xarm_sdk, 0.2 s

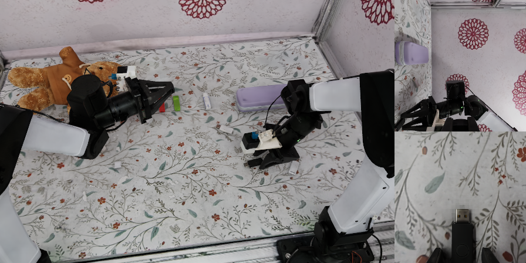R 245 -221 17, -6 49 -87, 99 14 1, 36. L 371 9 186, 38 -92 -1, 0 -1 100, 15. Camera -117 -1 691, 57 -7 -82, -12 -99 0
right.set_servo_cartesian([245.2, -221.0, 16.5, 179.5, -29.4, 98.5])
right.set_gripper_position(336)
left.set_servo_cartesian([370.8, 8.6, 186.1, 90.4, -0.4, 22.3])
left.set_gripper_position(143)

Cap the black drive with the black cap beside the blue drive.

right.set_gripper_position(0)
left.set_servo_cartesian([371.0, 8.6, 186.1, 90.4, -0.4, 22.4])
left.set_gripper_position(0)
